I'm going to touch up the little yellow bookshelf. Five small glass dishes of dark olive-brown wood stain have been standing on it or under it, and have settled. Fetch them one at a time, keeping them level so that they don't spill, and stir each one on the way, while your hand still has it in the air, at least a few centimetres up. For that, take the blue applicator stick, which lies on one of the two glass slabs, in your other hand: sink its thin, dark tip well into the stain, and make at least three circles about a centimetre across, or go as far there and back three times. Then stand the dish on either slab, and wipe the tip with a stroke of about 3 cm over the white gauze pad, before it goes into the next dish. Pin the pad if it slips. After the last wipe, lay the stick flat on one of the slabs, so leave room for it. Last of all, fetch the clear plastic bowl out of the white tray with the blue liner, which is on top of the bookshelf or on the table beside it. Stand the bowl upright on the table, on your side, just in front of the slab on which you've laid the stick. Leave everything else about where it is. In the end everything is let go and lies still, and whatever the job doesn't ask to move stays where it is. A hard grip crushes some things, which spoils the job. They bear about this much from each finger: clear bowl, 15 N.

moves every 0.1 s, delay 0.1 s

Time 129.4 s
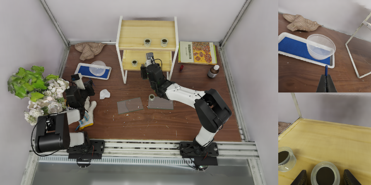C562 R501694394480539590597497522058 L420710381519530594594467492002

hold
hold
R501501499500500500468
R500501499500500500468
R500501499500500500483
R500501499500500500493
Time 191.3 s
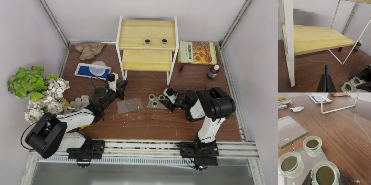C562 R525732357420538546549498587034 L474692371560512579579475443002

R498504499 L458515508493489499498
R498503499 L468512505494492499498
R499503499 L471512503494493499498
L469513503494493499498
L461516505493490499498
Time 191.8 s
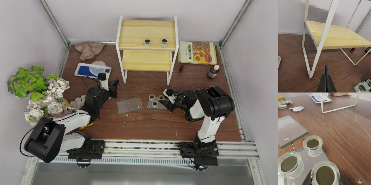C562 R524733357420538546549499587034 L460697374549517585586472457002

L471512503494493499498
L472512502494494499498
L469513503494494499498
L461515505494491499498
L473513502495494499498
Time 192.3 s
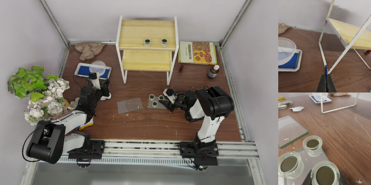C562 R524733357420538546549499587034 L445701378536524590591469471002

L477516501495496499498
L479518501495498499498
L476519502496497499498
L480515501498498499498
L489506500
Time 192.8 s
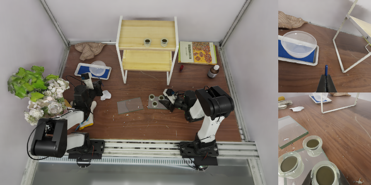C562 R524733357420538546549499587034 L433708380527531591593467483002

L492502500
L494501501503503500498
L494503501502503501498
L495504500502503501498
L496502499503503501498
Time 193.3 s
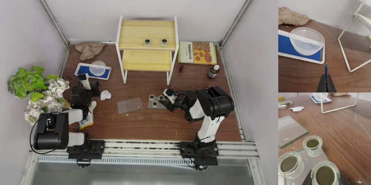C562 R524733357420538546549499587034 L429712381527532591593465485002

L495501499503502501498
L495502499503502501498
L496500500503502501498
L498499499503502501498
L501497499503502501498
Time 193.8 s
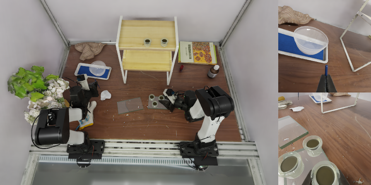C562 R524733357420538546549499587034 L427714381527532591593465485002

L501497498503502501498
L501498498502502501498
L501499498
L501499499
hold
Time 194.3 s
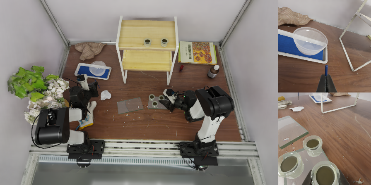C562 R524733357420538546549499587034 L427714381528531591593466483002

hold
hold
hold
hold
R500501500500500500514
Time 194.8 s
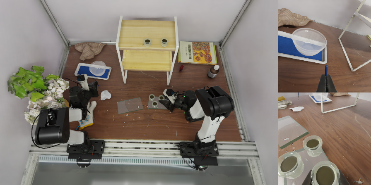C562 R524733357420538546549499587034 L427713381528530591593467482002

R500500500500500500513
R500500500500500500510
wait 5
R500499500
R501498499
R505494497
R508489495
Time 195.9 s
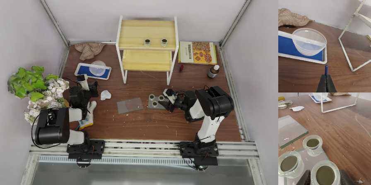C562 R524733357420539546549500587046 L427713381528530591593467482002

R511475495
R512464495
R501461495
R490466493496497499500
R474483497492496497496
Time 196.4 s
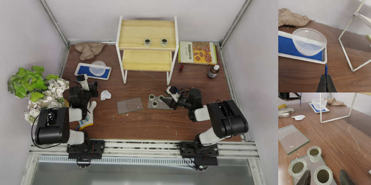C562 R526720356420535549550494586046 L427713381528530591593467482002

R464494501491496496500
R463502504492498495500
R464505508493501495495
R464504511495502495495
R461501513496502496500
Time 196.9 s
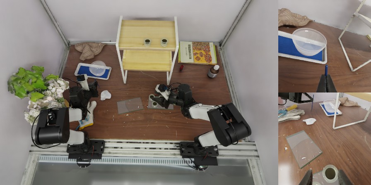C562 R511716354417541538541497591040 L427713381528530591593467482002

R473499513497503497500
R472498513498503497500
R469499513498502497500
R459499512498500496500
R470499511498501497500
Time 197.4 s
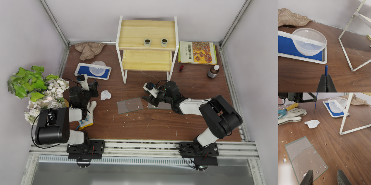C562 R497717356418545535538498593038 L427713381528530591593467482002

R471499511498501497492
R469499511498501497492
R459500511498499496500
R468499509498500497500
R469500509498501497500
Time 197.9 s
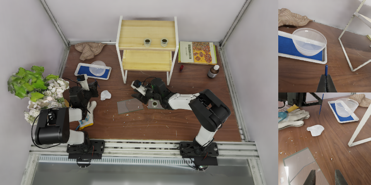C562 R480716359418548530533497594031 L427713381528530591593467482002

R468501509497501496500
R459501510497499496500
R469500508498500497500
R470501508498500496492
R469503508497500495492
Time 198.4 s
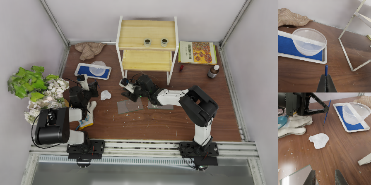C562 R468716361418551527530497595029 L427713381528530591593467482002

R459501510497499496495
R469502507498500496500
R471506506497500496500
R469509507497500496500
R468508508498500497500
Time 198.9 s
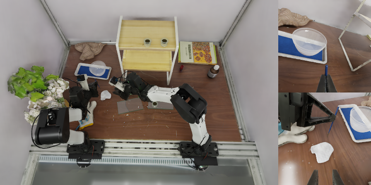C562 R454717363419554523526498596023 L427713381528530591593467482002

R469513507498501497500
R472517506498501497500
R477521507498502498500
R483524507499502498500
R491524506
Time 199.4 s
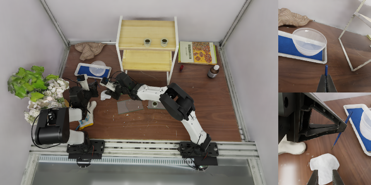C562 R443724364421557521524499597023 L427713381528530591593467482002

R493520507
R494515507501502502500
R494512507502502503500
R495511506502502503500
R496513505501502503500
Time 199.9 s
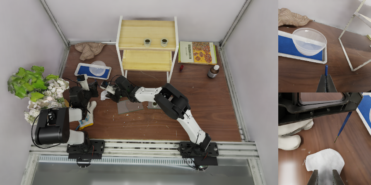C562 R442732364422559521525499597023 L427713381528530591593467482002

R497512504
R499512503
R499508503
R499507503
R497506505
